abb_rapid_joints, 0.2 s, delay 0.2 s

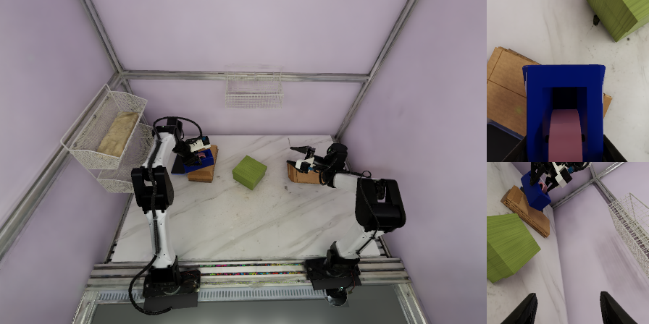R joints -7 98 49 35 -65 -71, 421 -202 206, 52 85 -11, 50 -19 85, 60. L joints -1 132 123 -68 26 70, 498 219 126, 19 -45 -87, -96 -28 -7, 58. Camera -115 77 875, 61 -8 -79, -9 -100 3
T_ROB_R: MoveAbsJ [-7.4,97.9,49.3,34.7,-65.3,-71.5], vmax, fine, tool0;
T_ROB_R: g_MoveTo 59.5;
T_ROB_L: MoveAbsJ [-1.0,131.9,122.8,-67.6,26.1,70.2], vmax, fine, tool0;
T_ROB_L: g_MoveTo 58.2;

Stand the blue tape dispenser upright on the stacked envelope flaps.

T_ROB_R: g_MoveTo 60.3;
T_ROB_L: MoveAbsJ [-1.7,135.7,123.2,-69.4,24.5,69.7], vmax, fine, tool0;
T_ROB_L: g_MoveTo 17.2;
